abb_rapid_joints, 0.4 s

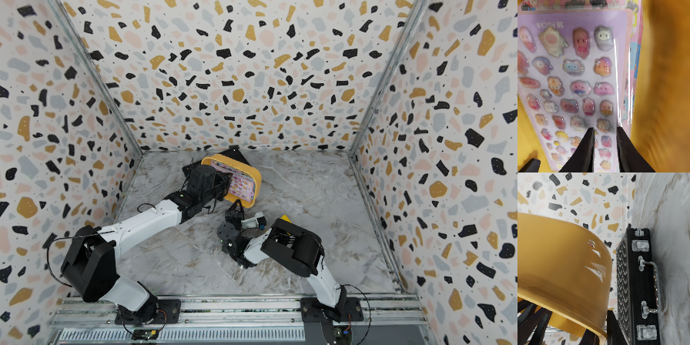R joints 62 120 54 62 68 93, 344 16 132, 99 -10 -3, -3 -2 -100, 6. L joints -34 89 62 1 -5 -92, 402 47 219, 80 -41 -45, 39 -22 89, 23. Camera -123 -52 880, 64 -1 -77, -1 -100 1
T_ROB_R: MoveAbsJ [62.1,120.5,53.9,61.7,67.9,93.0], vmax, fine, tool0;
T_ROB_R: g_MoveTo 5.9;
T_ROB_L: MoveAbsJ [-34.5,89.3,62.2,1.0,-5.4,-91.8], vmax, fine, tool0;
T_ROB_L: g_MoveTo 23.4;

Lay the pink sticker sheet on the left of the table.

T_ROB_R: MoveAbsJ [62.4,120.4,53.5,62.5,67.5,92.9], vmax, fine, tool0;
T_ROB_R: g_MoveTo 0.0;
T_ROB_L: MoveAbsJ [-34.6,87.4,58.7,1.3,-5.9,-92.6], vmax, fine, tool0;
T_ROB_L: g_MoveTo 22.6;
